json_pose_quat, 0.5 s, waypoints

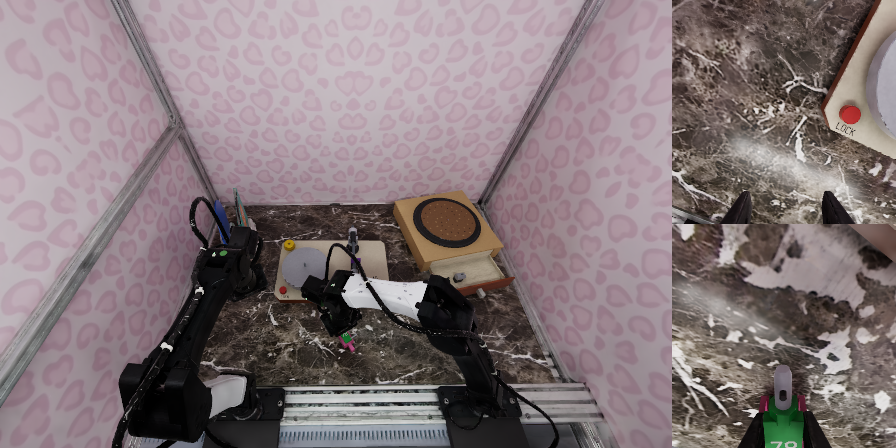R 184 49 45, -4 -3 -100, 50 -86 1, 22. L 254 304 175, 25 11 -96, 42 -91 1, 42. Camera -115 61 888, 65 0 -76, -1 -100 -1
{"right": {"position": [0.184, 0.049, 0.045], "rotation": [0.010, 0.965, 0.261, -0.025], "gripper": 0.022}, "left": {"position": [0.254, 0.304, 0.175], "rotation": [0.026, -0.967, -0.212, -0.136], "gripper": 0.042}}

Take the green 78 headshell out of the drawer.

{"right": {"position": [0.180, 0.046, 0.036], "rotation": [0.017, 0.965, 0.260, -0.029], "gripper": 0.019}, "left": {"gripper": 0.043}}
